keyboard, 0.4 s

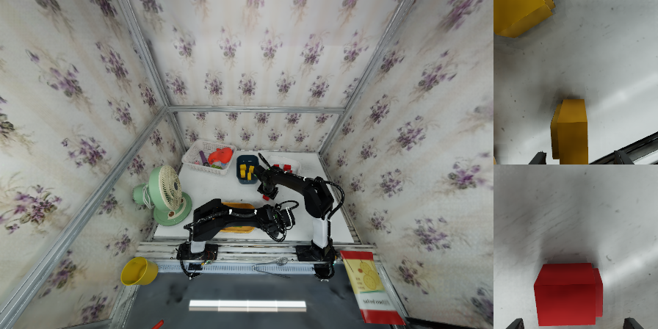R 142 802 454, 8 99 10, 83 -1 -55, 59. L 133 790 254, 13 97 21, 87 -1 -49, 40. Camera 854, 1 75 66, 100 -2 0

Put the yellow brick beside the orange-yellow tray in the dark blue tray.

R> f8 L> d1 f9 w2 x1
